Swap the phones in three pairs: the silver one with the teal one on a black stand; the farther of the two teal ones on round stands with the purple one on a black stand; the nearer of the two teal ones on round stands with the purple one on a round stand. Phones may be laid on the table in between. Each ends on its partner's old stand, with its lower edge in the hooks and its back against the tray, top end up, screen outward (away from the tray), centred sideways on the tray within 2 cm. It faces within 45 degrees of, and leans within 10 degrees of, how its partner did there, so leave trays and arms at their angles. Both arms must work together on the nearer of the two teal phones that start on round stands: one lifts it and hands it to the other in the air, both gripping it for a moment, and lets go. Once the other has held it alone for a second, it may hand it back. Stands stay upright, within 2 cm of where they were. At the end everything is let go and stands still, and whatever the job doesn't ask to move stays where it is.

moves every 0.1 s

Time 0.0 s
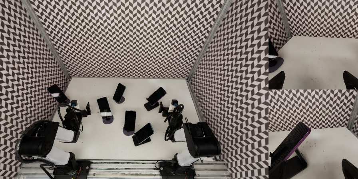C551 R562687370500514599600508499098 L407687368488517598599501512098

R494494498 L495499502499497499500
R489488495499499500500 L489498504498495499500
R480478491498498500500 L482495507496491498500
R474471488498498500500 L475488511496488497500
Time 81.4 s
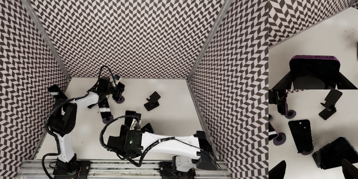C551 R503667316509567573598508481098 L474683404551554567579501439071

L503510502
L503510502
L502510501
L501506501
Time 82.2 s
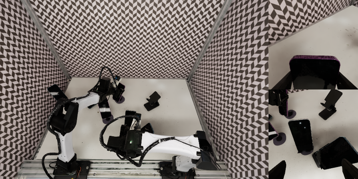C551 R503667316509567573598508481098 L474686405551555566579500439071

hold
L500499500501500500528
L500499500501500500528
L500500500500500500519
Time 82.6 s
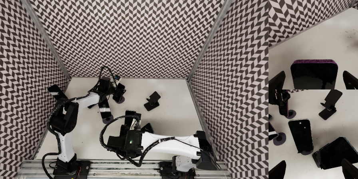C551 R503667316509567573598508481098 L475685406551553568579501439097

L498504498
L498505497
L499505497
L497500494
L495496492
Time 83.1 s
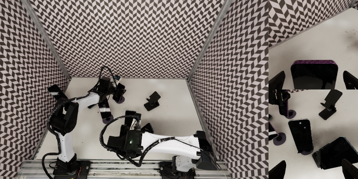C551 R503667316509567573598508481098 L475685406551553567579501439098

L491486487
L489475481
L486464479
L484459479
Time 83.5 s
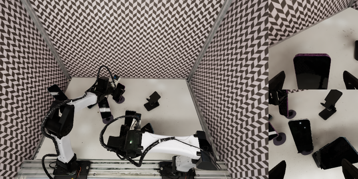C551 R503667316509567573598508481098 L472679401551554567580500440098

L479474488498501501500
L476493495494501503500
L468509503489503506500
L463511508487505507500
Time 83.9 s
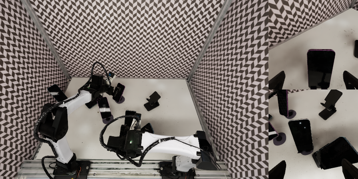C551 R503667316509567573598508481098 L464674402549557566581500441098

L464512511487507507500
L464520508484508508500
L465526503482510508500
L465526501481510508500
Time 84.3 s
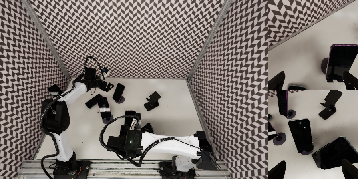C551 R503667316509567573598508481098 L451676409546567558579499439098

L476521495485509506500
L475523490486509506500
L473525486486509506500
L466527489486509506500
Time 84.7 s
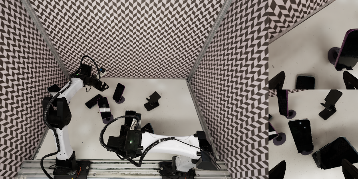C551 R503667316509567573598508481098 L441680411544576549576498435098

L473522491489507504500
L474525484490506504500
L477526477492506504500
L474529474493507504500
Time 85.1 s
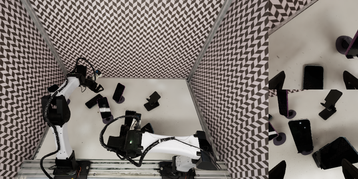C551 R503667316509567573598508481098 L432687409540581542575497433098

L481525477493506503500
L481516478497505502500
L486510479500504502500
L489511477500504502500
